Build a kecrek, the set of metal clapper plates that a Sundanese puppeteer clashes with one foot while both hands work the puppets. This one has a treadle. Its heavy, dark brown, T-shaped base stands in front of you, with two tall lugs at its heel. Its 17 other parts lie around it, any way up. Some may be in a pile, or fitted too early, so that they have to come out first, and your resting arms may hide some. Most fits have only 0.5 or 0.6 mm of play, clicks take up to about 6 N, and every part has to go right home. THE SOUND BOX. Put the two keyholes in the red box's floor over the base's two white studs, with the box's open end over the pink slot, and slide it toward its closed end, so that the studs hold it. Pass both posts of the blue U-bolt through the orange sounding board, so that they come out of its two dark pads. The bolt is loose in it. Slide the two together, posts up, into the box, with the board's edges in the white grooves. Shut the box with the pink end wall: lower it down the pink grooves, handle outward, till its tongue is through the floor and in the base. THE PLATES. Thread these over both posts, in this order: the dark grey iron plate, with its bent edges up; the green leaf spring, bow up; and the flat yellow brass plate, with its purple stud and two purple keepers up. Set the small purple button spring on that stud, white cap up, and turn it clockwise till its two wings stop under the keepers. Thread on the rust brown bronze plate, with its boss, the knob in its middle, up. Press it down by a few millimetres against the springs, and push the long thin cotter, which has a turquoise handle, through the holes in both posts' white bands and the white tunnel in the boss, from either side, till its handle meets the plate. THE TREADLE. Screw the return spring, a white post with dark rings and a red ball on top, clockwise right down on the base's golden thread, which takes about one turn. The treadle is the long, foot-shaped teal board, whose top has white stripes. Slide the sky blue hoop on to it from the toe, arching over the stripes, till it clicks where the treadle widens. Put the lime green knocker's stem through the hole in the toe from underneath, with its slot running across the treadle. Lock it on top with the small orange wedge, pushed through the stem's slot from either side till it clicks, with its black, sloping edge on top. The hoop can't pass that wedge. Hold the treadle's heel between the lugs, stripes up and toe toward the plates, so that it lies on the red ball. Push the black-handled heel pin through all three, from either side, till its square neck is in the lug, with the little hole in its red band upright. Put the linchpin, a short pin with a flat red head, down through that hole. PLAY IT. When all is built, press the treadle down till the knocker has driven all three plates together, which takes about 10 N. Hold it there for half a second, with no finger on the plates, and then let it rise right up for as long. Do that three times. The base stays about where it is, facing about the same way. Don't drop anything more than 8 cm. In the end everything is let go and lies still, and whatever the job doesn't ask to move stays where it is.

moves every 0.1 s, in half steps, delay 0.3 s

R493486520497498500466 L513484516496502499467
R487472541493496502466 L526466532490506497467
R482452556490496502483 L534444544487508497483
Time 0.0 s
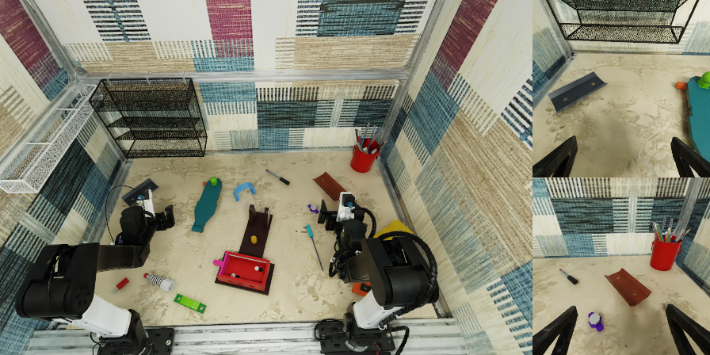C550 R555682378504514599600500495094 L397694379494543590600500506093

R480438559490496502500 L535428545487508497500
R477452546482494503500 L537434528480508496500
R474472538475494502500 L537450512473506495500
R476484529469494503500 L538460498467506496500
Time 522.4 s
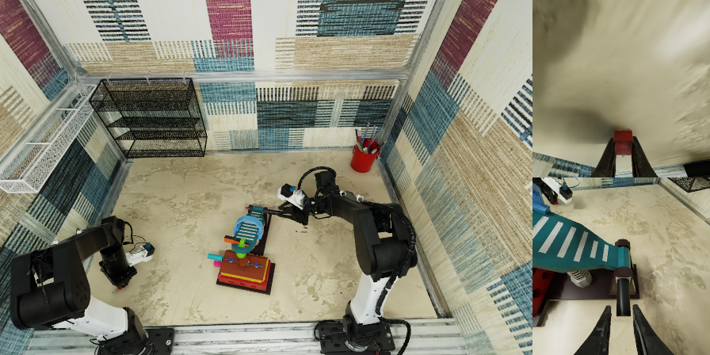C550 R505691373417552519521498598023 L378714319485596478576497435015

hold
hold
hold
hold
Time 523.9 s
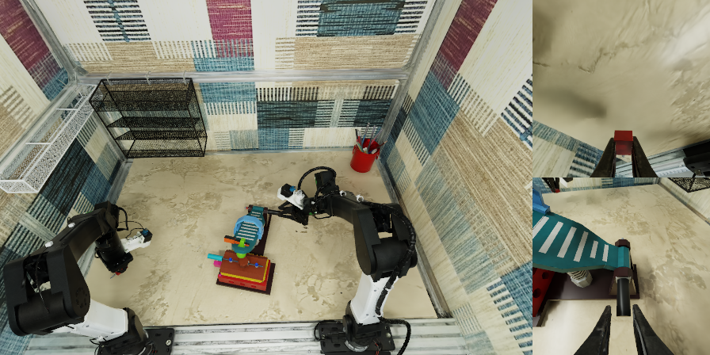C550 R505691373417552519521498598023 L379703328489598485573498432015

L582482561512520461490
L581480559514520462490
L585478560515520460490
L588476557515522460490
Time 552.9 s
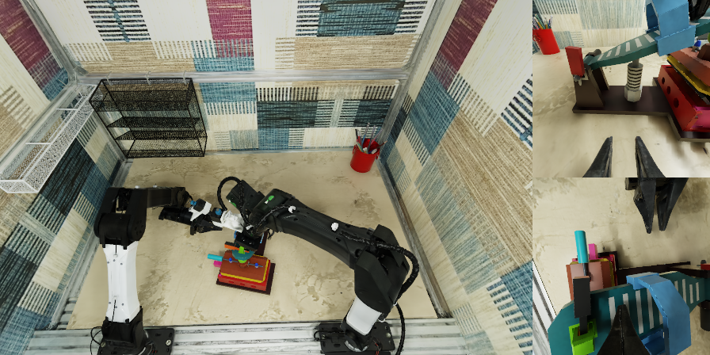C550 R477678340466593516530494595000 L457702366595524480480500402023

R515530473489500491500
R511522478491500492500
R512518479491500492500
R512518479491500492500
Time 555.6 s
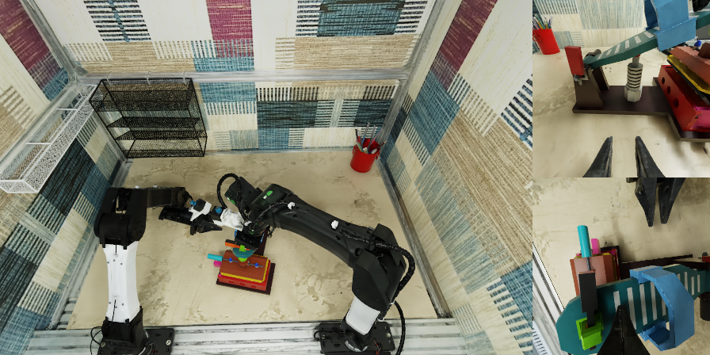C550 R479675339470595513531497595000 L457702366595524480480500402023

R555406538517516517500
R573420550526524525500
R561434546528522523500
R552442544531522526500
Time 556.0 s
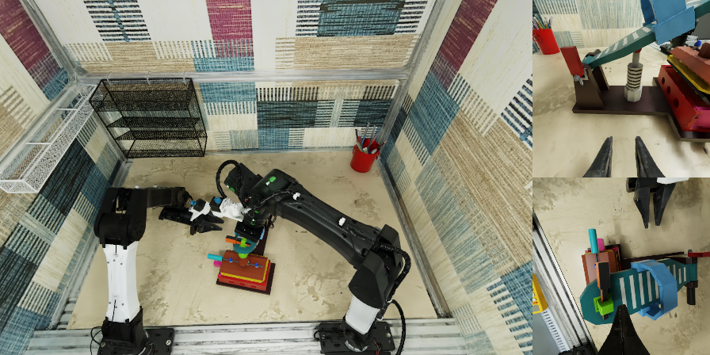C550 R481664339471595511532499595000 L457702366595524480480500402023

R539448550534520525500
R542456553532522524500
R530450551530518523500
R520446548532516521540
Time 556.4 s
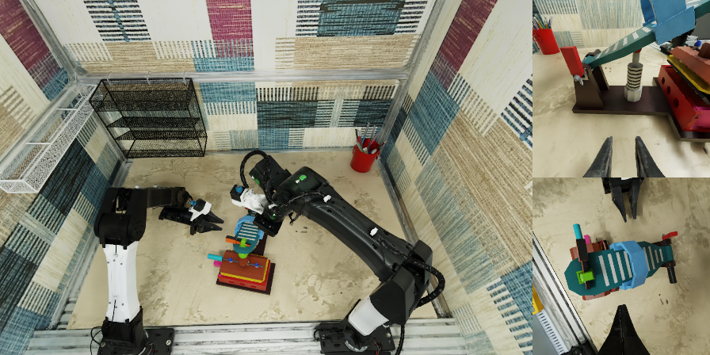C550 R491659342466592520542496591000 L457702366595524480480500402023

R518450544530514520540
R522454542529516519535
R524452540527516517511
R519450539527514517506
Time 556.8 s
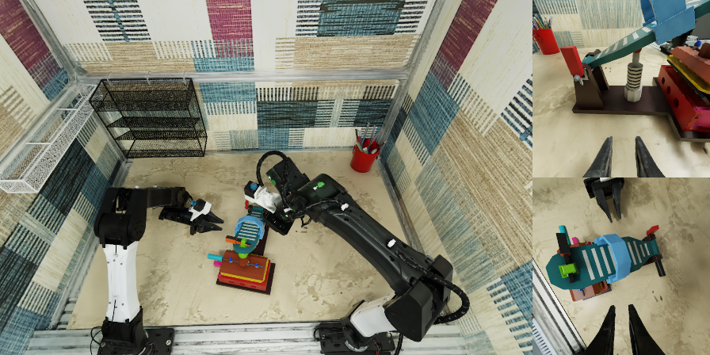C550 R498659345463588529549493587027 L457702366595524480480500402023

R518450538527512515500
R519452537525512513500
R519452537525514513500
R515454536525512513500
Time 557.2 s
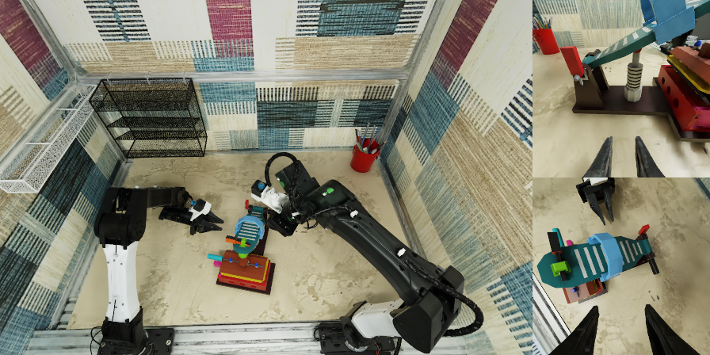C550 R501658346461586534553491584049 L457702366595524480480500402023

R510454532524510512500
R506454534522508511500
R504454532521508509500
R506454531519508508500
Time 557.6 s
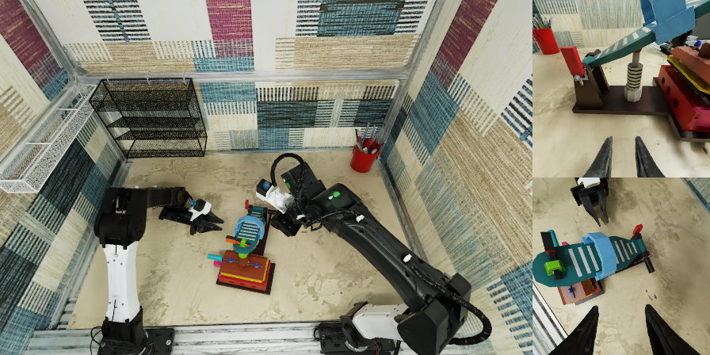C550 R503658347460584538556490582049 L457702366595524480480500402023

R506456531519508508500
R504458527516506508500
R500464518515504507500
R498472512509502505500
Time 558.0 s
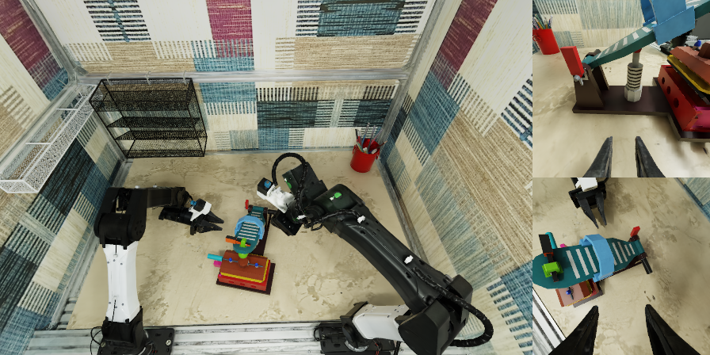C550 R504657348460583540557489581049 L457702366595524480480500402023

R496482507506500502500
R497492503
hold
R500504497
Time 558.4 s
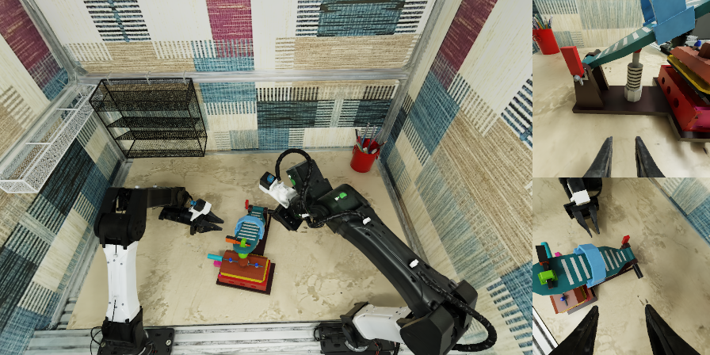C550 R504653351459579546560485579049 L457702366595524480480500402023

R500504497
R500504497
R501504498
R501504498
R501504498
R501504498
R501504498
R501504498
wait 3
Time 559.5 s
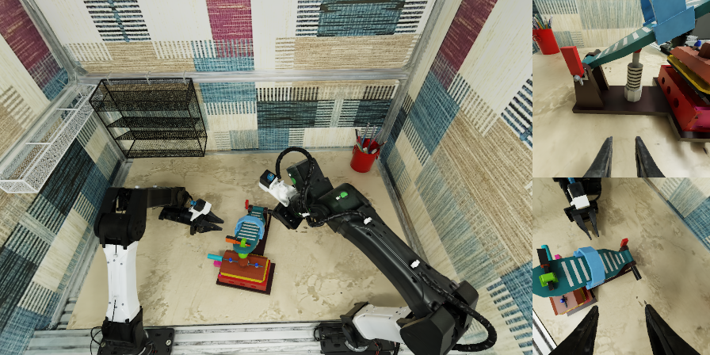C550 R504652351458578547560485579049 L457702366595524480480500402023

hold
hold
hold
hold
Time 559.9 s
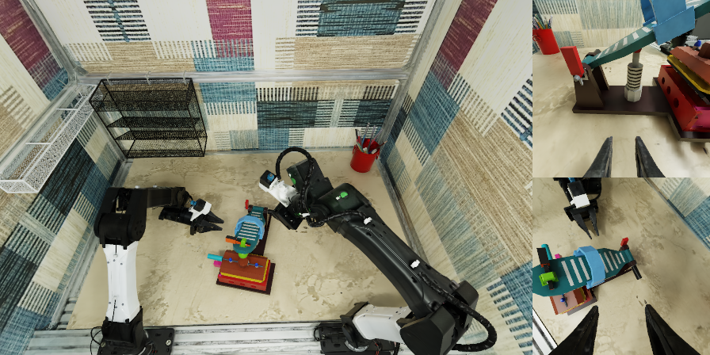C550 R504652351459578547560485579049 L457702366595524480480500402023

hold
hold
hold
hold
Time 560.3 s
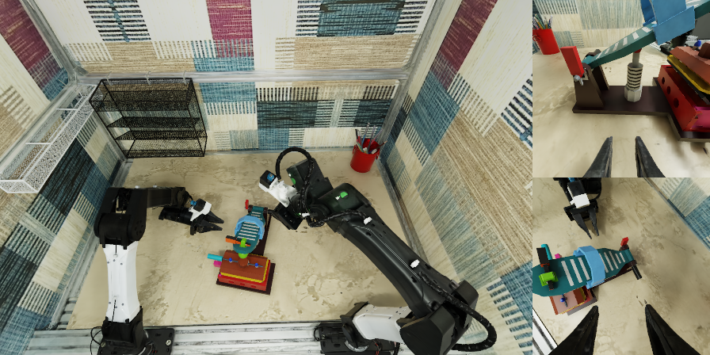C550 R504652351459578547560485579049 L457702366595524480480500402023

done
